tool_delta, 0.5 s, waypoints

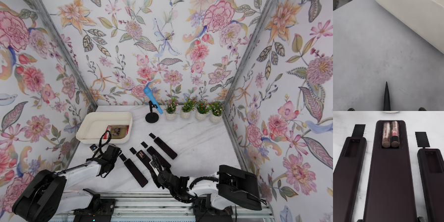R -70 790 278, -61 49 62, 71 -1 71, 47. L -412 817 362, -59 62 52, 66 1 75, 57. Camera 870, 0 73 68, 100 0 0

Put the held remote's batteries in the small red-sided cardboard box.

R500500500500500500455 L503560394468469567501
